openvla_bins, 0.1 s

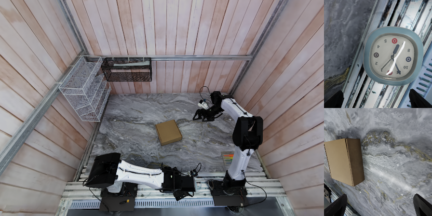R 257 80 918, -54 50 68, 83 17 54, 92. L 92 406 718, 29 44 85, 41 74 -53, 91. Camera 878, -1 -64 -77

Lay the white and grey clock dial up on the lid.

128 128 128 127 128 128 254 128 128 127 128 129 129 250
